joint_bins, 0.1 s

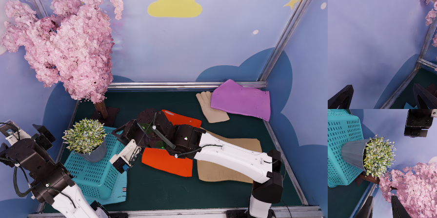R joints 69 104 112 -29 0 -91, 202 213 351, 33 84 -42, 15 39 91, 29. L joints 48 41 50 -16 1 0, 197 521 362, 67 73 -12, 74 -68 0, 91. Camera -125 78 885, 64 -3 -77, -3 -100 2

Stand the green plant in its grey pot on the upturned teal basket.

128 128 127 129 128 128 84 128 128 128 128 128 128 255
